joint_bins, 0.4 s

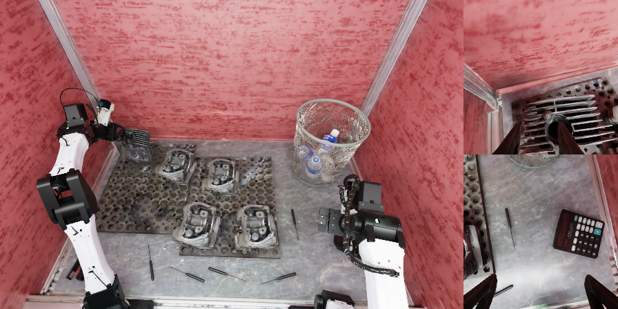R joints -10 54 59 -67 0 -1, 214 -344 204, 47 -9 -88, -18 -98 1, 90. L joints 22 129 122 -32 29 22, 598 446 211, 80 -22 -56, -26 -97 0, 35. Camera -134 -41 882, 67 2 -74, 3 -100 0

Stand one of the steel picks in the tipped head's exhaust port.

128 128 128 128 128 128 255 127 88 100 80 128 194 102
